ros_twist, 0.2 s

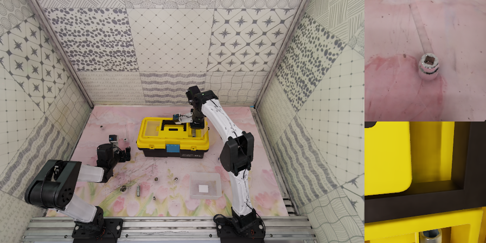R 422 -122 175, 21 8 -97, 98 -4 21, 14. L 367 282 44, 85 -1 -53, 1 -100 3, 92. Camera -140 -52 873, 65 -1 -76, 0 -100 0

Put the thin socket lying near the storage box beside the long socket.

right_twist: {linear: {x: -0.008, y: 0.005, z: -0.003}, angular: {x: 0.00, y: 0.02, z: 0.01}}
right_gripper: {position: 0.027}
left_twist: {linear: {x: 0.000, y: 0.000, z: 0.000}, angular: {x: 0.00, y: 0.00, z: 0.00}}
left_gripper: {position: 0.092}
